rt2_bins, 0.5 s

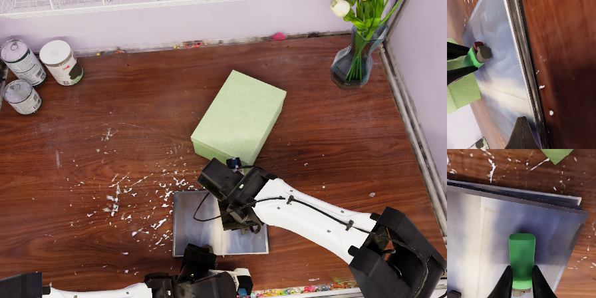R 238 -32 47, 13 2 -99, 21 -98 1, 23. L 164 47 34, 68 -21 -70, -67 22 -71, 0. Camera 9 -6 874, 43 2 -90, 1 -100 -2

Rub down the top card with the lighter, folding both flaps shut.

0 130 156 130 152 127 129 255 135 101 151 95 116 130 206
